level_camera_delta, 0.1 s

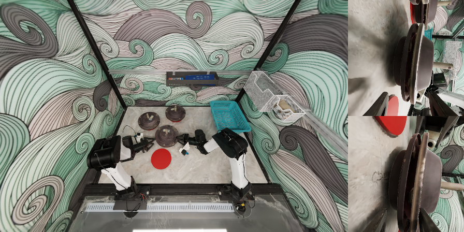R 35 753 399, -91 28 29, -26 -96 10, 41. L -159 738 369, 81 27 52, 22 -96 14, 58. Camera 795, 0 76 65, 100 0 0

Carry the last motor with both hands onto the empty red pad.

R499493502502502501499 L503501500500500499501
